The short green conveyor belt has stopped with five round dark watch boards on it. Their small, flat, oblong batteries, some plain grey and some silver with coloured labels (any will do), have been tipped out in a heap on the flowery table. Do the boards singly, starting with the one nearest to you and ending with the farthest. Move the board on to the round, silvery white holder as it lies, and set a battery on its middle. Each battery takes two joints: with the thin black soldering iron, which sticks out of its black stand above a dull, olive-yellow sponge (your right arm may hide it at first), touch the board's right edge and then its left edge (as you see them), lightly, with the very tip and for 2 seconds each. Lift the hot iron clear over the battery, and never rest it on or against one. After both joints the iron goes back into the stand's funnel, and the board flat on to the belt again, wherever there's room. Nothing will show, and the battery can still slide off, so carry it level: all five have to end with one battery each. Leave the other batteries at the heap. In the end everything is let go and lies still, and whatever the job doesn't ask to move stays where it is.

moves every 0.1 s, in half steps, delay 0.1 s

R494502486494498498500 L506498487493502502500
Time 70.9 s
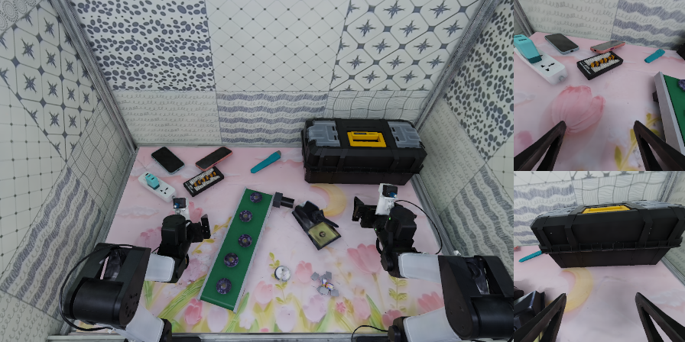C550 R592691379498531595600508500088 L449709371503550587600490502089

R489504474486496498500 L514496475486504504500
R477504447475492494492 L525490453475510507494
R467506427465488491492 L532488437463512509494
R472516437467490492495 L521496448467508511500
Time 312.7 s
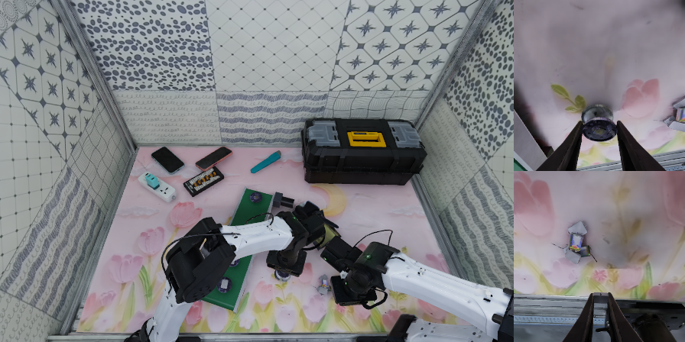C550 R562708309499600498600501506015 L522716331500600500594500467043

L492528498496502507490
L492528498496502507490
L492526498496502507490
L494522498496502505490
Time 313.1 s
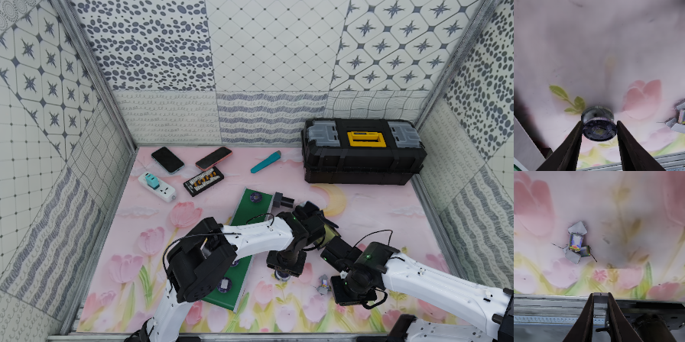C550 R562708309499600498600501506015 L522717331499600499594500467043

L498510499
hold
hold
hold
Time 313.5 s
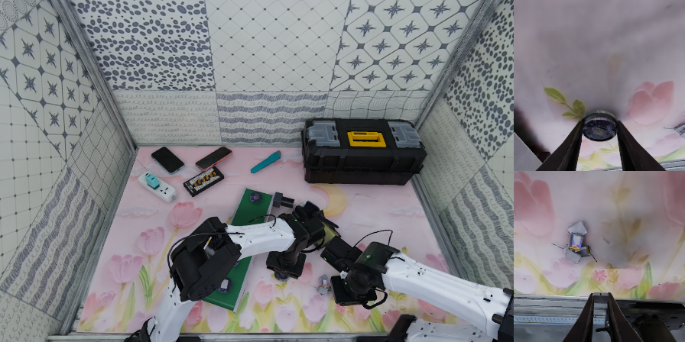C550 R562708309499600498600501506015 L522719330498600498594502466043

L500500500500500500522
L500500500500500500522
L500500500500500500515
hold
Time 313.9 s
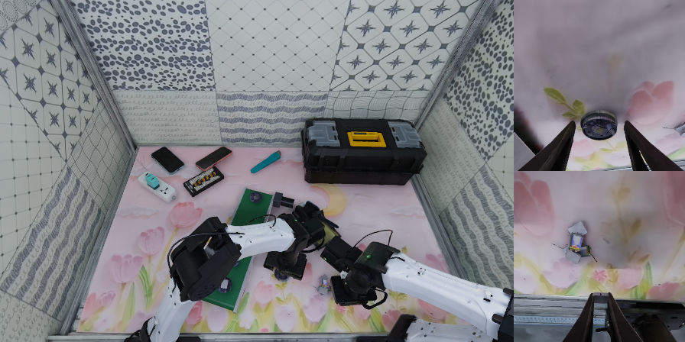C550 R562708309499600498600501506015 L522719330498600498594502466063

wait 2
L500486500
L500470500
L500454500
L499438502
R482498509 L474430509
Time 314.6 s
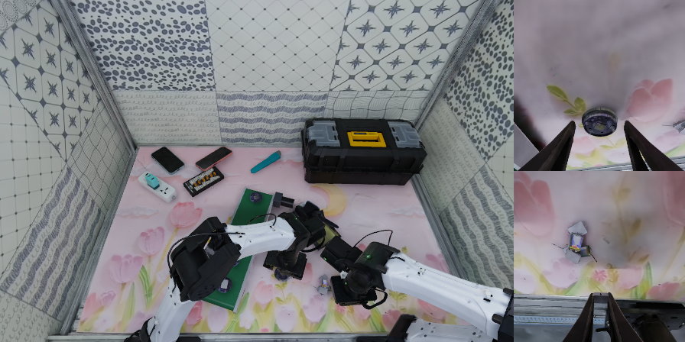C550 R562708309499600498600501506015 L521718330497600498594502466063

R467498519 L448424513
R464496520 L446432512
R449494530 L433438512
R437492535 L426448510
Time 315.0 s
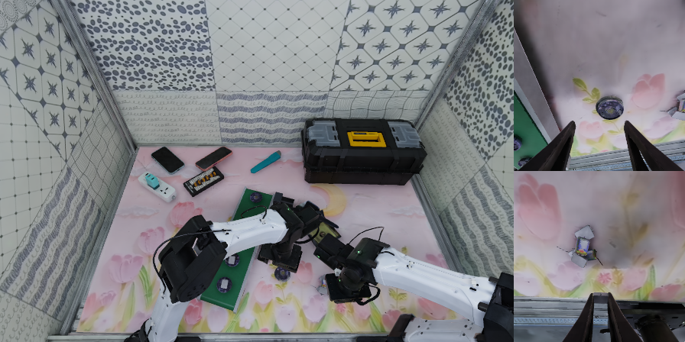C550 R559708311501600496600500507015 L516710333498600498594501466063

R424494543 L413450510
R439494535 L432454510
R439494535 L432458510
R434494536 L427468511
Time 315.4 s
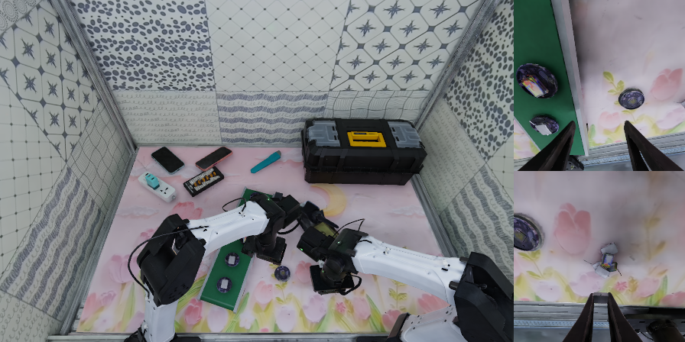C550 R549708316500600496600500507015 L505705336497600498595502467063

R422494542 L410472512
R440496531 L431474512
R442496532 L434478511503504497495
R437496533 L429486511503506497495
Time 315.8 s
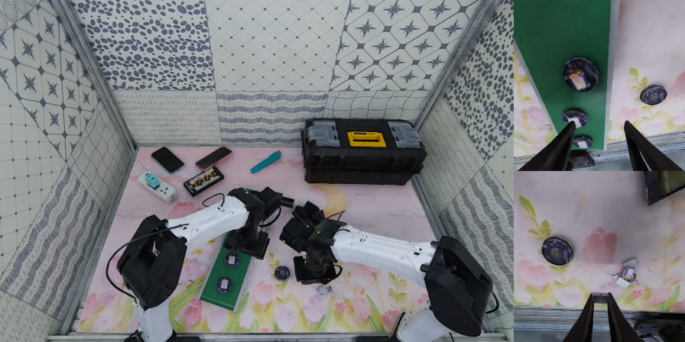C550 R539707322499600497600501507015 L494703338497600497595502468063

R430496537 L423492511503506497500
R445496527 L440488517506504495500
R459498518 L460486515506504495500
R469498513 L474488511506506495500
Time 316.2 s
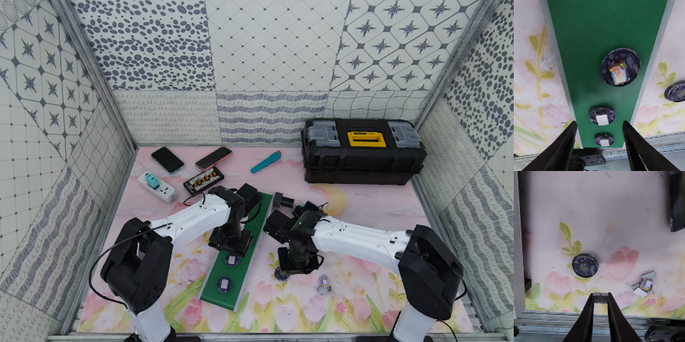C550 R528707329498600498600502507015 L482704340496600495595502468059

R467500513 L476488509506504495500
R472500510 L476488509506502495500
R479500506 L481486507508502496500
R489506501 L490486505508502496500
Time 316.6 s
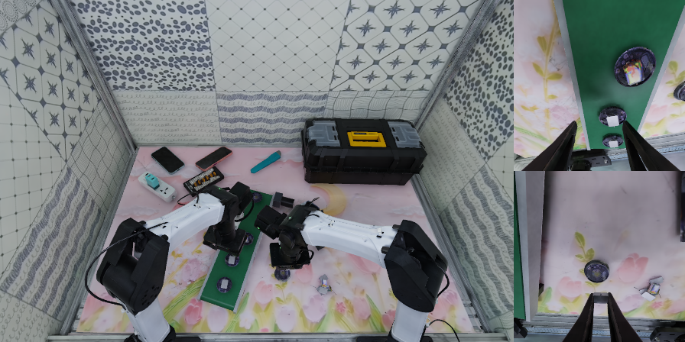C550 R523706332498600498600502506015 L478705341497600495594502466059

R497512497 L495484503506502495500
R499518496 L496484505506500495500
R499518496 L497484503506498495500
R499522496 L499484504506498495500
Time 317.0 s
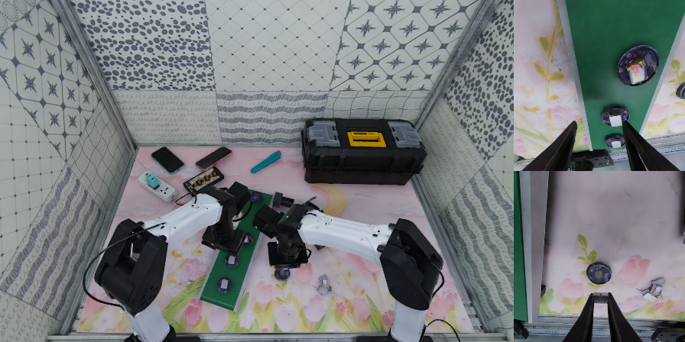C550 R522707332498600498600502506015 L478705341497600496594501465059

R499524496 L499484504506498495500
R500524494 L499486502
R500518494 L499492502
R500514494
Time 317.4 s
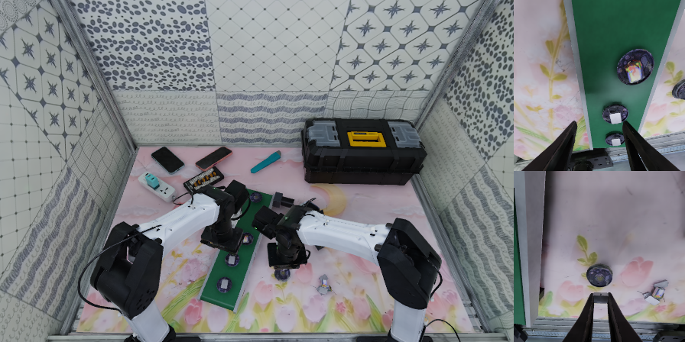C550 R522709332498600498600502506015 L477703342498600498594501466059

R502512494
R502512494
R502512494
R502512494
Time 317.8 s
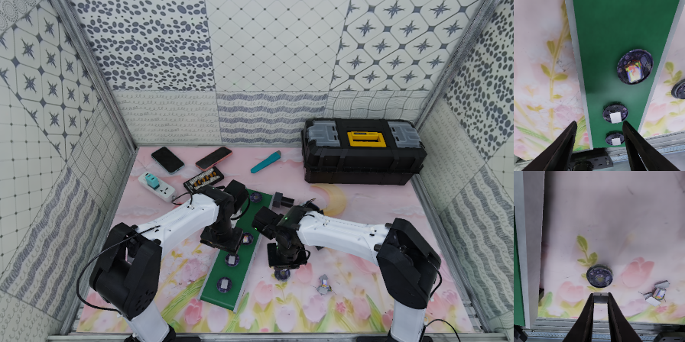C550 R522709332498600498600502506015 L477702342499600499594501466059

R501508496
hold
hold
hold
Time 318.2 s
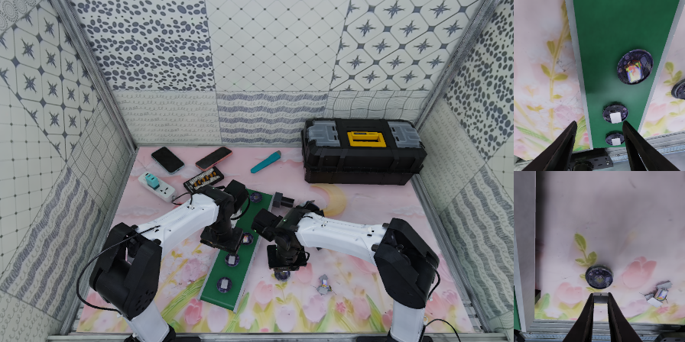C550 R522710331499600497600501506015 L477702342499600499594501466059

R499510497
R499518496
R500522494
R499520497
R496518501
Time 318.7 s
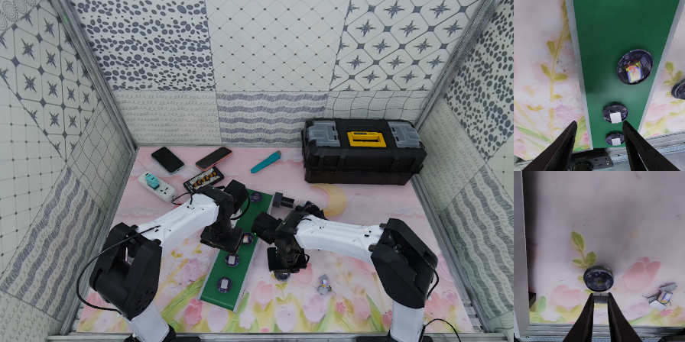C550 R523713330500600497600501506015 L477702342499600499594501466059

R495514503
R497514503
R497514501
R497512501
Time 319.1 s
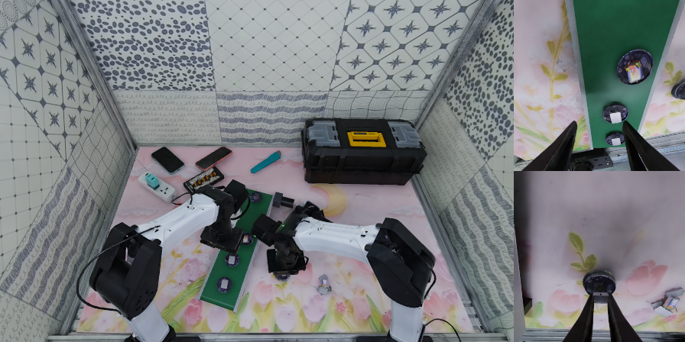C550 R522715330499600497600501506015 L477702342499600499594501466059

R499508502
R499504502
hold
hold
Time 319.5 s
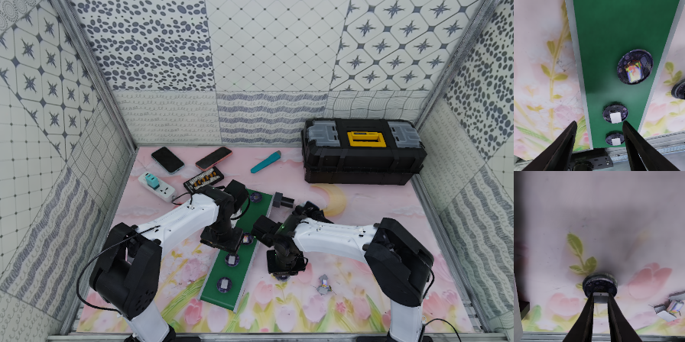C550 R522717330499600497600501506015 L477702342499600499594501466059

hold
R500500500501500498516
R500500500501500498516
R500500500501500498510
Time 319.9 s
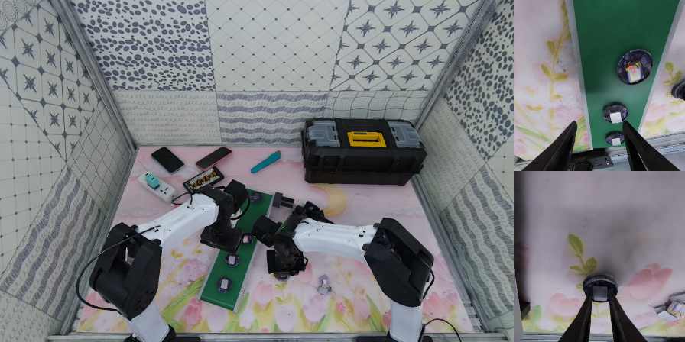C550 R522717330499600497600501506026 L477702342499600499594501466059

hold
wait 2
R500482500
R500468500
R499452502
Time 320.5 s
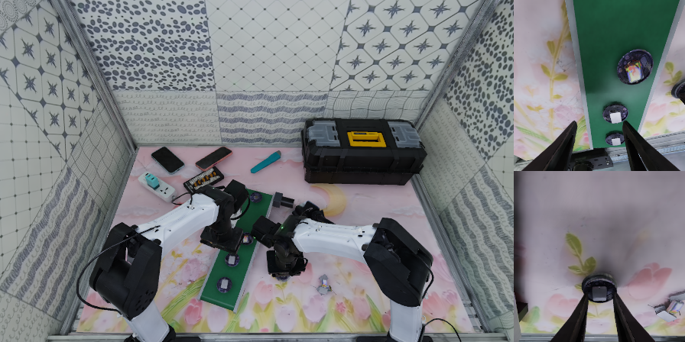C550 R522717330500600497600500506030 L477702342499600499594501466059

R499438504
R512430521503496503500
R528422538505492506500
R552410567506488506500
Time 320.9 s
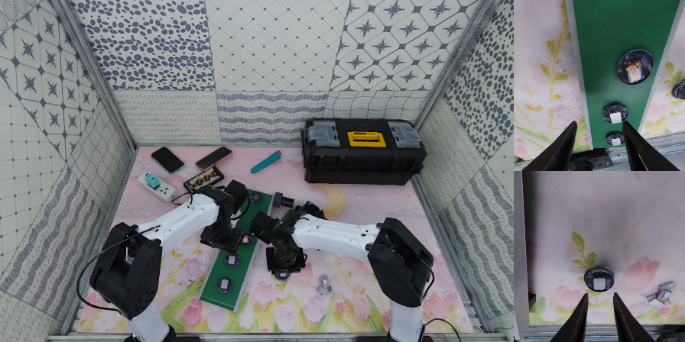C550 R522711331502600497600499507030 L477703342499600498594501466059

R570402589509484505500
R580398599511478506500
R581398597511474504500
R582398591510470503500
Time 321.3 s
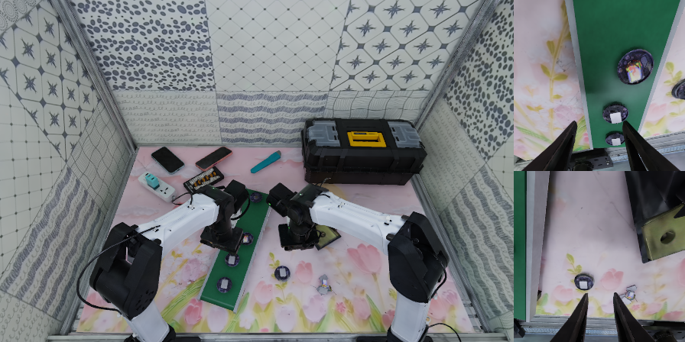C550 R532700345499600500600501509030 L477703342499600498594501466059

R585398590510468503500
R582418566508468500500
R573444540506472500500
R559466519503474499500
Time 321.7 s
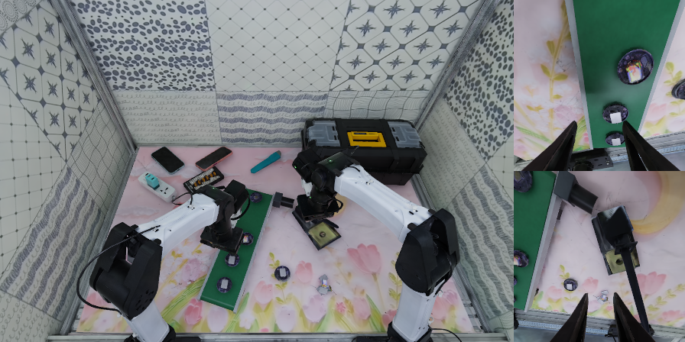C550 R544686361497600506598502518030 L477703342499600498594501466059

R546468513504478501500
R535464515507482504500
R525462514508486507500
R520464509510490507500
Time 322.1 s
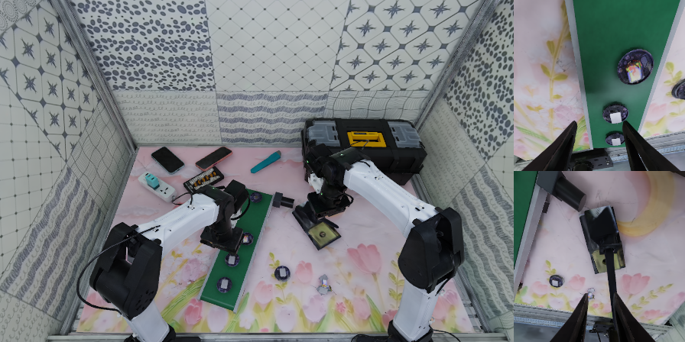C550 R551686363499600503596500527030 L477703342499600498594501466059

R516468501510492507500
R516472495510492507500
R519480493508494507500
R519486493508494507500
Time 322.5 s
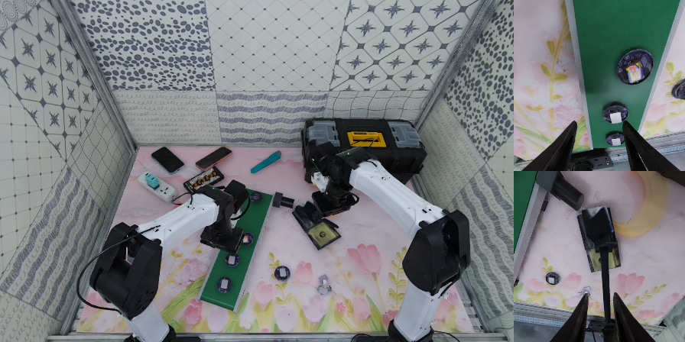C550 R554685362499600504595499530031 L477703342499600498594501466059

R518488497508496507500
R513486500508496509500
R506482506510496509500
R502480507510496509500
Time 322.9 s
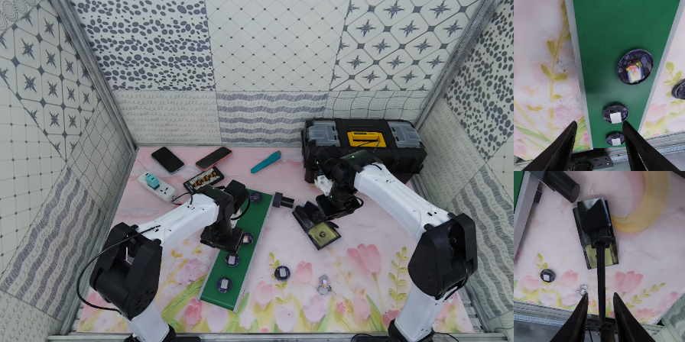C550 R556686361500600504595499531031 L477703342499600498594501466059

R500480506508498509500
R501480504508498509500
R501480504508498507500
R501482503506498506500
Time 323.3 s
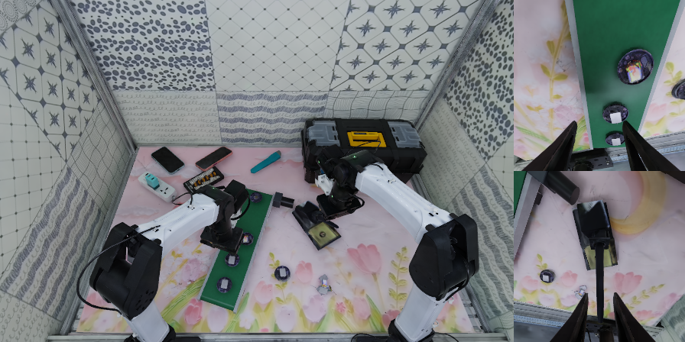C550 R557685361499600506595499531031 L477703342499600498594501466059

R499488502503498505500
hold
hold
hold
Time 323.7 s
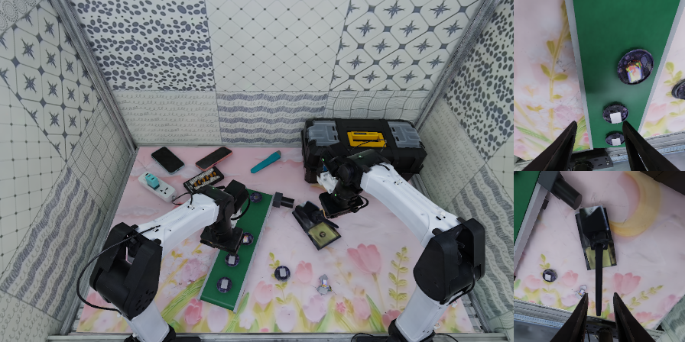C550 R557683361496600508595501532031 L477703342499600498594501466059

hold
R496522505
R493540510
R493558510
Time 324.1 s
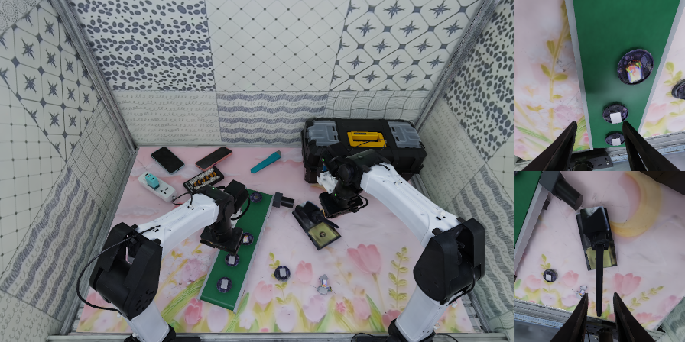C550 R557683362496600508595501532031 L477703342499600498594501466059

R495562509
R495560509
R494552511
R494538511
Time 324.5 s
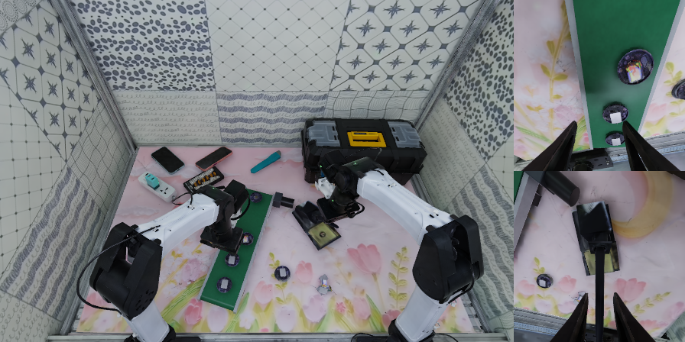C550 R557691362496600508595501532031 L477703342499600498594501466059

R495534509
R496534505
R497536501
R498536499
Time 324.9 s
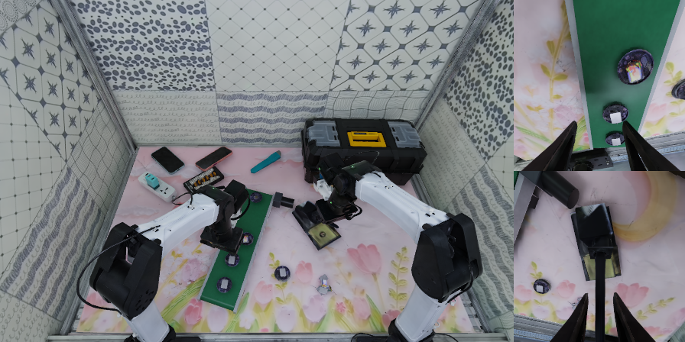C550 R556694363495599509595502532031 L477703342499600498594501466059

R498536499
R498536499
R498530499
R498524499
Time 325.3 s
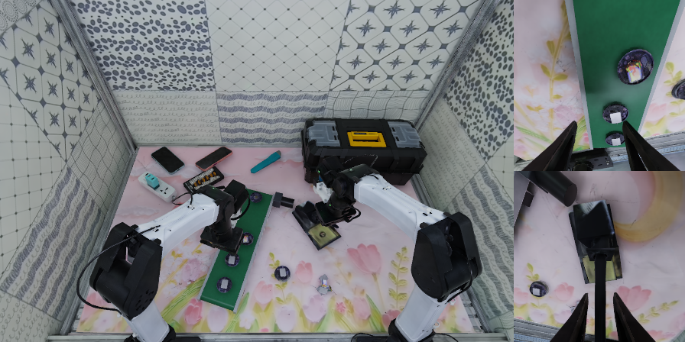C550 R556696363495599509595501532031 L477703342499600498594501466059

R498520499
R499518497
R499518496
R501516496
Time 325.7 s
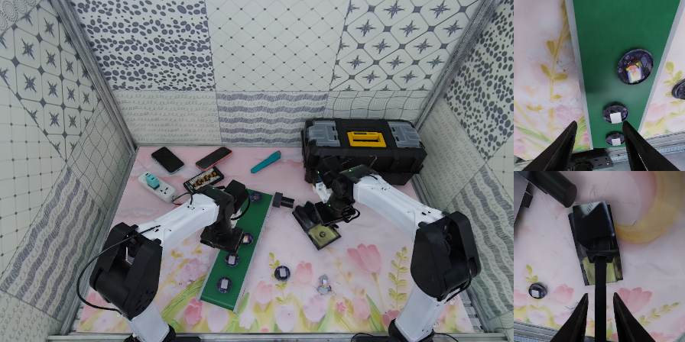C550 R556697363495599509595501532031 L477703342499600498594501466059

R501510498
hold
hold
hold
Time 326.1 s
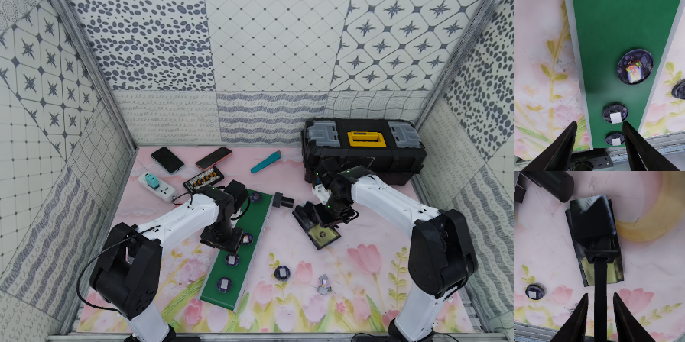C550 R556699363496600508595501532031 L477703342499600498594501466059

hold
R500500500500502500469
R500500500500502500469
R500500500500502500487
R500500500502502501487
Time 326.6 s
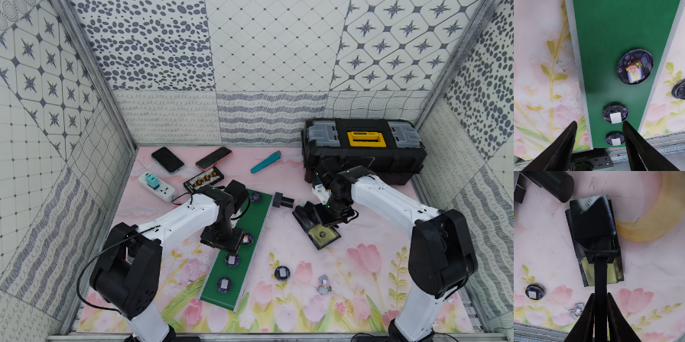C550 R556699363496600508595501532014 L477703342499600498594501466059

R500500500500502500487
R503494497
R504490495
R506482489
R507476483
R509468478
R512460470
R513454466
R513452464
R517446459
